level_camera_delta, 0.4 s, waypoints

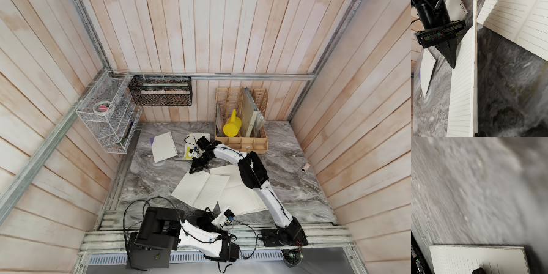R -78 868 447, -68 64 -36, 58 77 26, 0. L 16 795 219, -7 42 90, 54 78 -32, 1. Camera 884, 1 77 63, 100 -1 0

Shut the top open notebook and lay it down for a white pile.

R506512503503502494500 L488474509465509452499
